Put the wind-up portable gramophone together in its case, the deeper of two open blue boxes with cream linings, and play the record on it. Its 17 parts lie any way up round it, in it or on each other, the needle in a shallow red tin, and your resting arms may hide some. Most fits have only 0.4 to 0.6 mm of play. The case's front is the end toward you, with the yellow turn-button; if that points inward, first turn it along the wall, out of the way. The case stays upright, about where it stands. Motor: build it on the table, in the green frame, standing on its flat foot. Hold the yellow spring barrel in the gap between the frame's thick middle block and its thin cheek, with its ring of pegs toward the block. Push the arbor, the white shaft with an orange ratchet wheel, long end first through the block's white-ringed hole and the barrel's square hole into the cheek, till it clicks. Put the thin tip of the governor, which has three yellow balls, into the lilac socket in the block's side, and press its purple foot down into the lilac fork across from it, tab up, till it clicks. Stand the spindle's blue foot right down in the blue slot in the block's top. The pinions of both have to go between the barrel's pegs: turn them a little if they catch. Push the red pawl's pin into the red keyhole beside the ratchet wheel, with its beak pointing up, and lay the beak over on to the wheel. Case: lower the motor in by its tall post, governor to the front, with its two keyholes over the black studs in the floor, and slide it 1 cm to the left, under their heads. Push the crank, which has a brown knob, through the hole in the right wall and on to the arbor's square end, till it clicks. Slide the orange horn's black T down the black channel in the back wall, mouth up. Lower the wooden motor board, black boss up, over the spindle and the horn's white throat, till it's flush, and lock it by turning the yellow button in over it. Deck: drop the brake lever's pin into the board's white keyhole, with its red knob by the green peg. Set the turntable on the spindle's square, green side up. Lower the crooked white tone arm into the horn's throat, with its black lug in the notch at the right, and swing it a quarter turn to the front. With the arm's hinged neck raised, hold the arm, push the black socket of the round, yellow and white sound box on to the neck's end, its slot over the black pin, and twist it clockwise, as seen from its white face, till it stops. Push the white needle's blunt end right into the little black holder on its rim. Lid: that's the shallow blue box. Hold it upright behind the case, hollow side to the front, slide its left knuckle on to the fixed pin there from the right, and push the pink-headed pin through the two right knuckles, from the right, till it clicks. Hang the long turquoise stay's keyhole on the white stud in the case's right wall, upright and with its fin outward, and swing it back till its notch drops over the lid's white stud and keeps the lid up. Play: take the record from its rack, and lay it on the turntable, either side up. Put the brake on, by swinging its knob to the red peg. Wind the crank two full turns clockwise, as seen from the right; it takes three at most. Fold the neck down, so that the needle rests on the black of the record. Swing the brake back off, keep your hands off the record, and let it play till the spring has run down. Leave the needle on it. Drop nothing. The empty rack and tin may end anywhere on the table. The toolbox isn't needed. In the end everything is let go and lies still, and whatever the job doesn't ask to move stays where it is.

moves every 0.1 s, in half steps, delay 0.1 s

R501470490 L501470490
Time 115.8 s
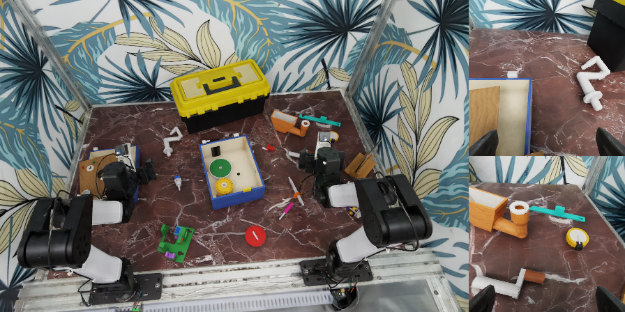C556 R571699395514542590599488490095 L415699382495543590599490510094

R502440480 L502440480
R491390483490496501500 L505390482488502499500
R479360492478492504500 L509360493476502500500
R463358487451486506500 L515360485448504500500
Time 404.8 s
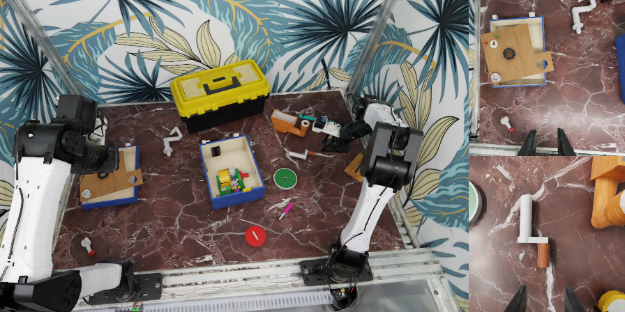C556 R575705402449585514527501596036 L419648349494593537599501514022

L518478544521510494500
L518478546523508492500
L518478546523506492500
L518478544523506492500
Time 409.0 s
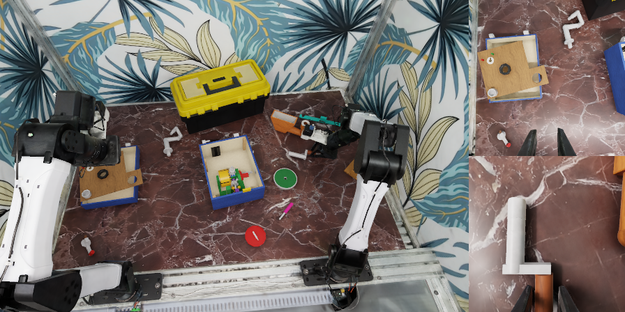C556 R569718403450585513528502596022 L421646355497589545599498510022

hold
hold
hold
R500496500500500500484
R500496500500500500484
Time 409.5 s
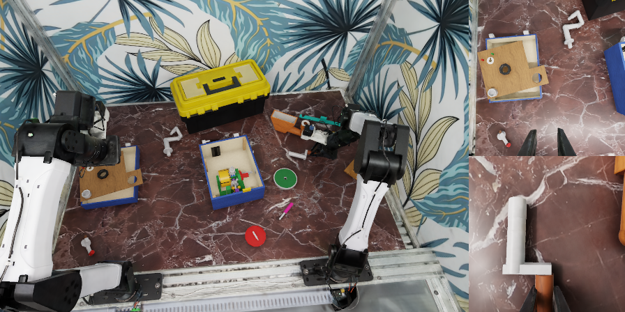C556 R569718403450585513528502596016 L421646355497589545599498510022

R500498500500500500486
R500496500500500500486
R502498500500500500486
R500496500
R500498500
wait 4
R500498504
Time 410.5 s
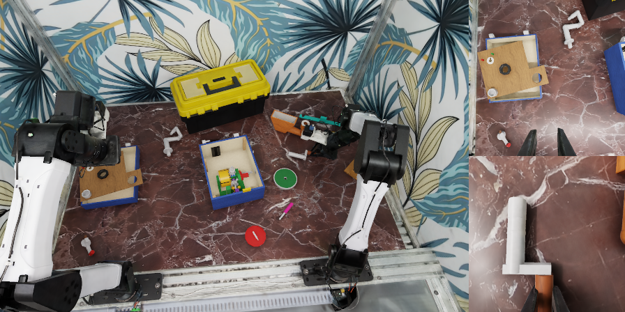C556 R569718403450585513528503596015 L421646355497589545599498510022

R502498504
R502498504
hold
hold
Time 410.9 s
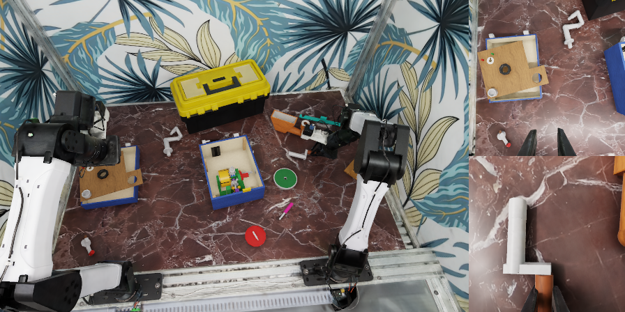C556 R569718403450585513528502596015 L421646355497589545599498510022

hold
R500486500
R500470500
R473448488502488500490
R444430475502474500490
R404424452504456500490
R377422436506440499490
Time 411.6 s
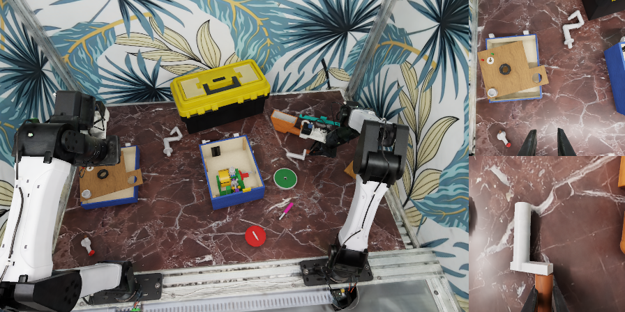C556 R565714402449585508522504597015 L421646355497589545599498510022

R370428417506432499490
R378436404502430500490
R413450412500442500490
R442462425500456498490
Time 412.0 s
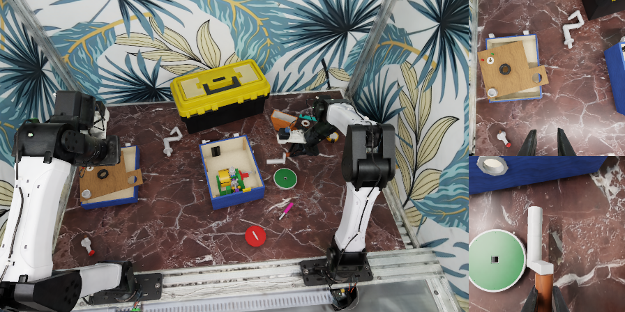C556 R543705391448585492488502599015 L421646355497589545599498510022

R474472452502474498490
R492478471502486498490
R504484480502494498490
R503488482
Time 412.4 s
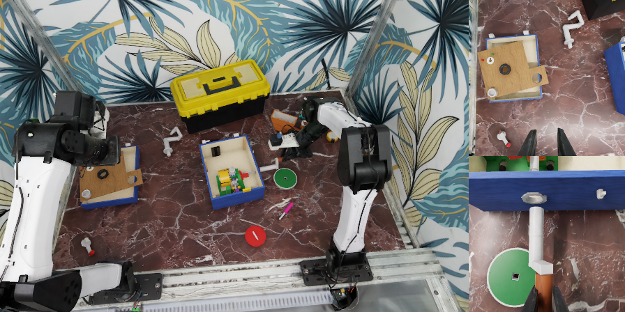C556 R538702385449585485475502597015 L421646355497589545599498510022

R503488484
R503488484
R503488488
R501492492
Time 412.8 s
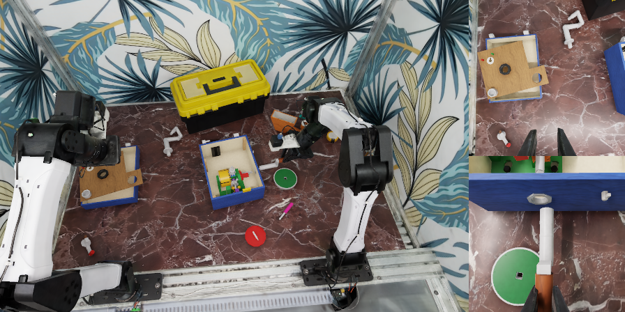C556 R538701384449585486474501597015 L421646355497589545599498510022

R500500494
R500504496
hold
hold
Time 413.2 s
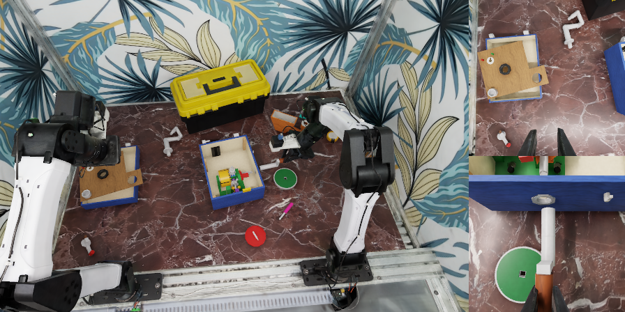C556 R538700383450585486474501596015 L421646355497589545599498510022

hold
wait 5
R494500498
R491500493500502498490
R487500493
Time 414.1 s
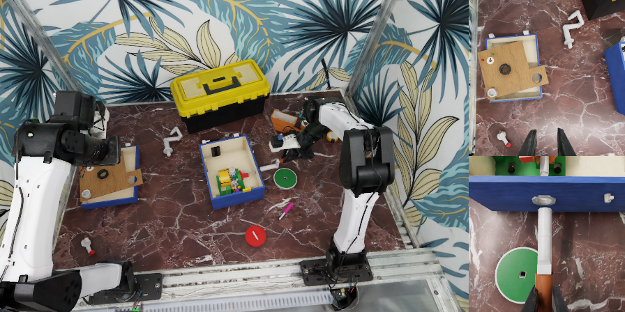C556 R538700383450585485473501596015 L421646355497589545599498510022

R486498497
R492494505506504500490
R497494510506504500490
R499494510506504500490
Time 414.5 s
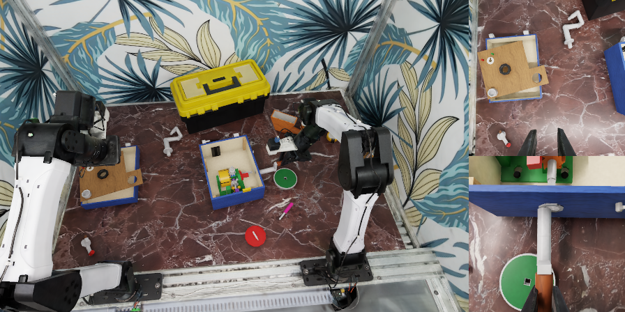C556 R536701381451586483472503596015 L421646355497589545599498510022

R499494512504504500490
R499494512504504500490
R499494510504504500490
R499494510
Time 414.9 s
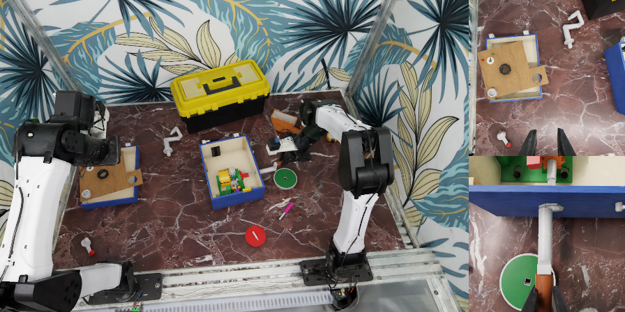C556 R536701381451586484473503596015 L421646355497589545599498510022

R499494510
R500496506
R500498504
R500498504
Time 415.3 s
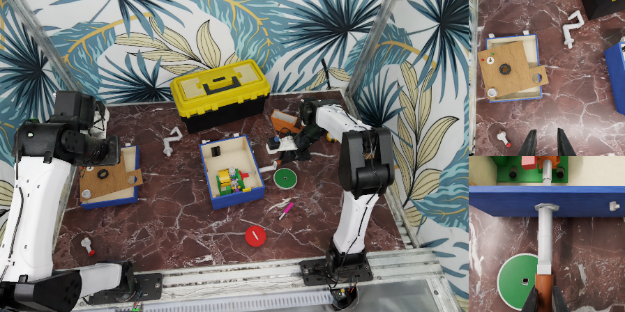C556 R536701382451586485474501596015 L421646355497589545599498510022

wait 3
R496498502
R490496501
R486496501
R482496499
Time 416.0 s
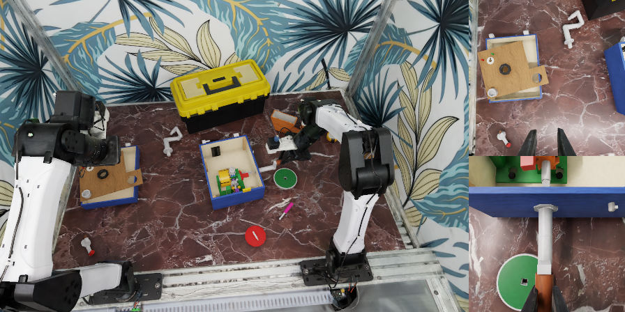C556 R536700382451586486474501597015 L421646355497589545599498510022

R484498499
R484498497
R484500497
R486500497
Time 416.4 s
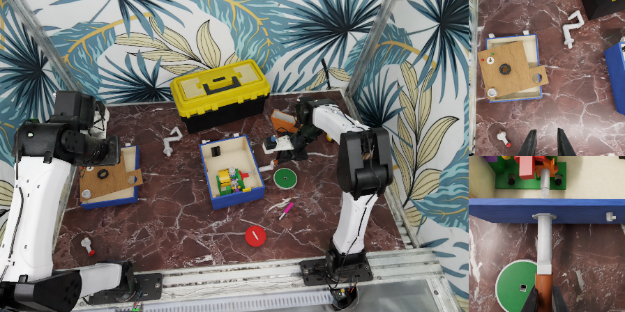C556 R533700382451586486473501596015 L421646355497589545599498510022

R490500497
R494500496
R498500496
R498500498
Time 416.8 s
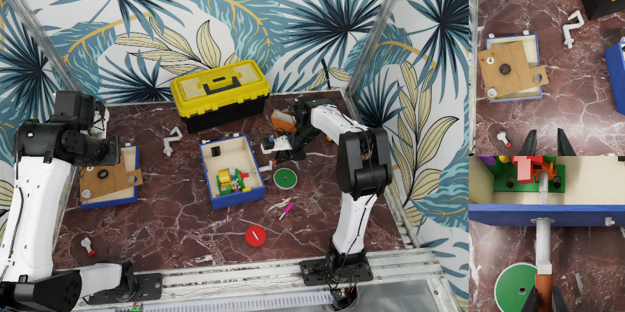C556 R532700382451586486474501596015 L421646355497589545599498510022

R498502498
R498500498
R498500498
R498500496
R498500496
R498500498
R498502498
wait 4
R499502492
R501502488
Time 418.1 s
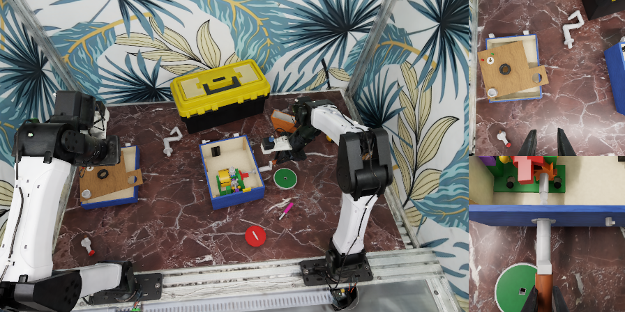C556 R532700381451586486474501597015 L421646355497589545599498510022

R501502488
R503502488
R503506488
R503506488
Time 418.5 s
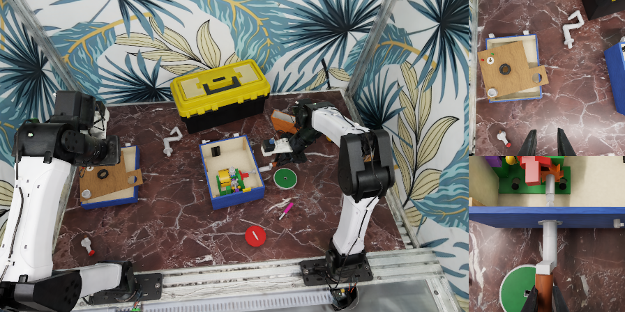C556 R532701379451586486474501597015 L421646355497589545599498510022

R503508490
R505508492
R505508492
R503510492
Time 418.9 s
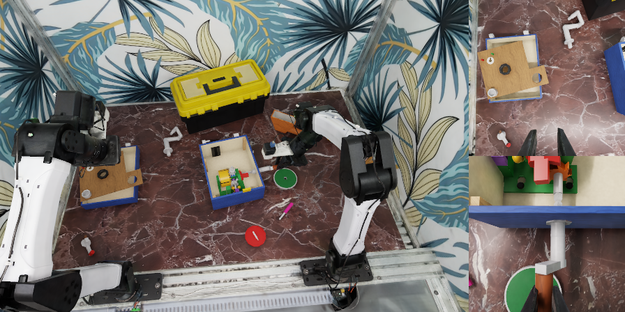C556 R533702377450586486474501597015 L421646355497589545599498510022

R503512492
R502510494
R498508496
R494504498
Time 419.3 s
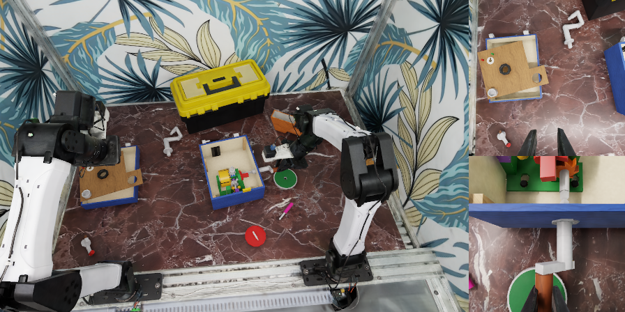C556 R533703376450586486474501597015 L421646355497589545599498510022

R490504497
R488502497
R488502497
R488502497
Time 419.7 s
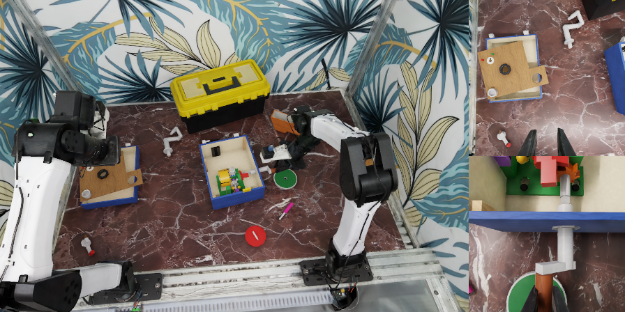C556 R531703375450586486473500596015 L421646355497589545599498510022

R494502498
hold
hold
hold
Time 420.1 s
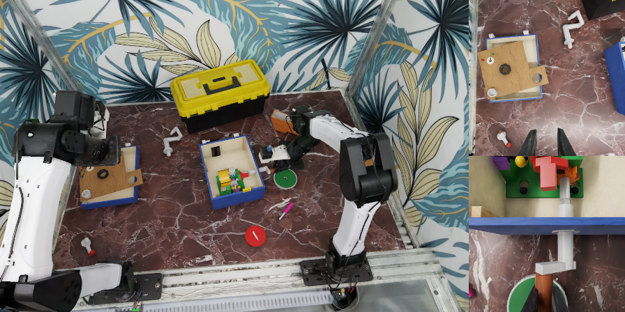C556 R530703375450586486474501597015 L421646355497589545599498510022

hold
hold
hold
hold
hold
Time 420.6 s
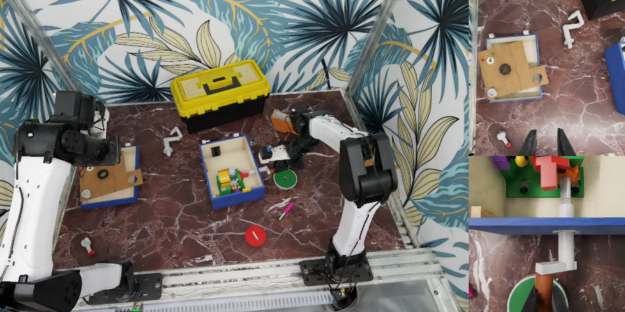C556 R530703375451586486474501597015 L421646355497589545599498510022

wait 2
R494500500
R490498499
R482496497500500504490
R478494494499500508490
R481494492497500508490
